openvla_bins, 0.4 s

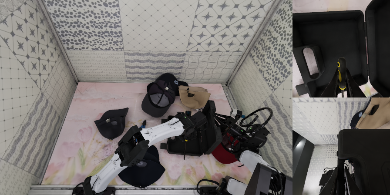R 341 93 782, -68 -58 45, -2 63 78, 18. L 224 210 879, 24 39 89, 95 9 -30, 16. Camera 884, 1 -63 -78

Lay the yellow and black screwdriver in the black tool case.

128 128 128 128 128 128 7 142 106 155 121 137 102 1
